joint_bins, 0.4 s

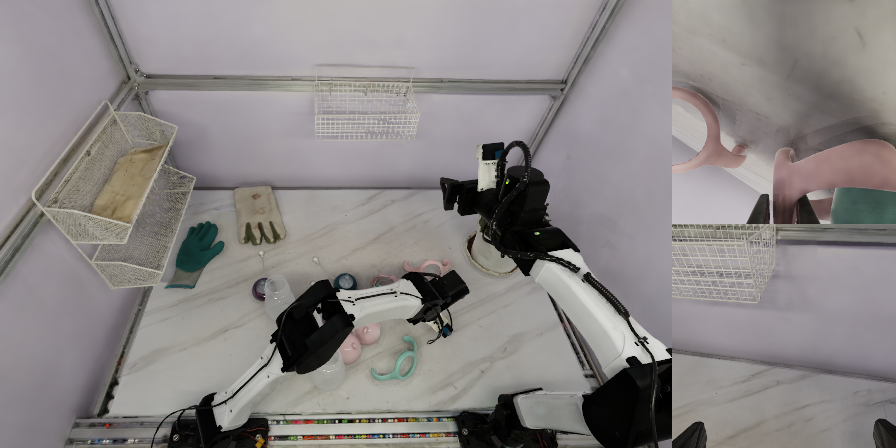R joints 9 75 69 -9 -1 0, 430 -226 342, 95 17 -27, 18 -98 0, 93. L joints -65 135 110 -43 -33 80, 312 -139 50, 62 -5 -78, -51 73 -45, 13. Camera -143 82 870, 65 -3 -76, -2 -100 2

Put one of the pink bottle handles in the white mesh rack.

128 128 128 128 128 128 255 128 128 129 127 129 127 0
